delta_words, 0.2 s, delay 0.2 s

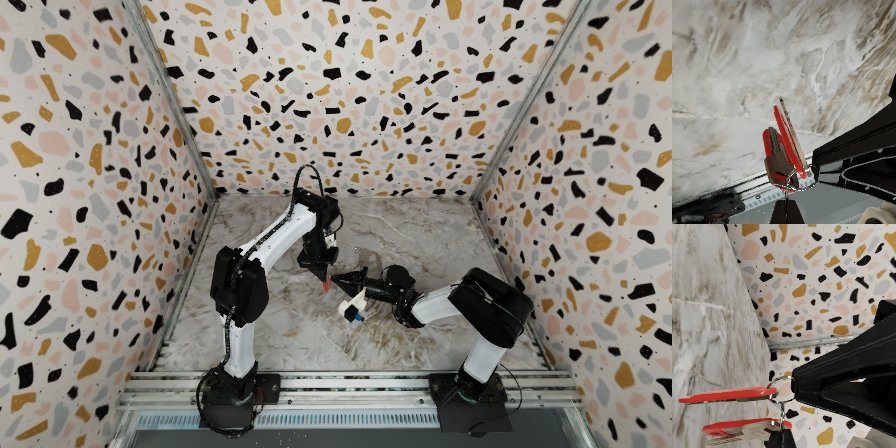R 17 723 400, -95 7 30, -1 -98 19, 1. L -18 704 396, 18 94 -28, 94 -25 -24, 2. Camera 874, 2 76 64, 100 -3 0

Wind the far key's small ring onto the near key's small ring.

R right 3 up 2 away 2 tipaway 4 ccw 1 close 1 L left 1 up 1 away 1 tipright 1 close 2
